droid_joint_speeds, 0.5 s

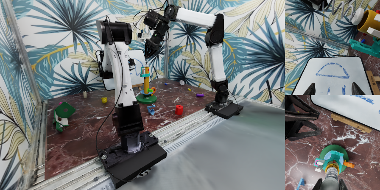R joints 45 106 120 -74 10 18, 334 -15 289, 44 23 -87, 42 -91 -2, 21. L joints -11 110 58 57 67 65, 409 61 232, 20 -98 3, -35 -10 -93, 46. Camera -301 462 349, 77 -53 -36, -57 -82 0

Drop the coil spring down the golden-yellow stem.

[0.00, -0.03, -0.14, 0.10, 0.00, 0.00, 1.00, 0.00, 0.00, -0.01, 0.00, -0.01, 0.00, 0.51]
